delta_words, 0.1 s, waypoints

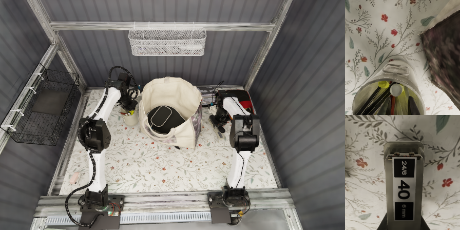R 273 919 562, 0 100 -2, 94 1 35, 23. L -225 838 635, 12 97 23, 75 6 -65, 19. Camera 970, 1 82 57, 100 -1 0

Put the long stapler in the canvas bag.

R up 32 near 3 tipaway 1 close 23 L tipaway 0 close 1
